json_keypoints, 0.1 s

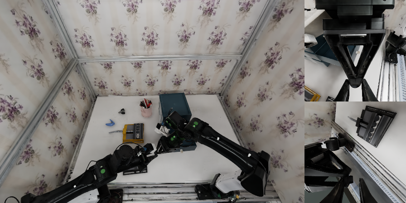R 146 0 239, -22 67 -71, 29 -65 -71, 25. L 137 23 236, 36 -84 -40, -93 -36 -7, 18. Camera -114 34 904, 66 -2 -75, -5 -100 -2
{"right": {"points": [171.9, -80.8, 323.7, 139.5, 14.5, 254.7, 152.5, -14.4, 223.2]}, "left": {"points": [93.8, 124.8, 283.9, 119.3, 16.5, 235.0, 154.6, 30.3, 237.6]}}

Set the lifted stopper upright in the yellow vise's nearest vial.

{"right": {"points": [172.7, -90.7, 334.3, 142.2, 5.0, 265.0, 155.4, -23.9, 233.7]}, "left": {"points": [92.9, 135.6, 276.0, 121.7, 29.2, 225.8, 152.1, 41.6, 227.8]}}
